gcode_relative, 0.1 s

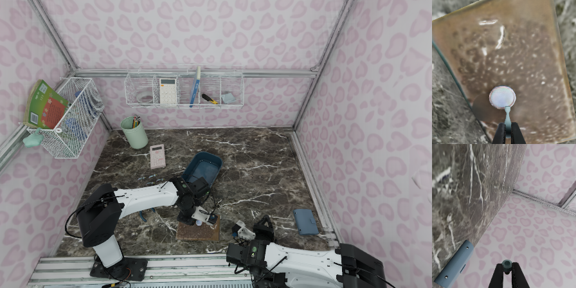R 183 -244 122, 91 -29 -31, 37 18 91, 10. L 191 45 39, -6 -12 -99, -96 29 3, 8. Camera -91 -70 877, 64 5 -76, 7 -100 0

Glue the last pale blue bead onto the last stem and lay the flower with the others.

T1 G91 G1 X0.0 Y0.0 Z0.0 A0.0 B0.0 C0.0 S0.0
T2 G91 G1 X-0.1 Y-0.1 Z-2.0 A0.0 B0.0 C0.0 S0.0
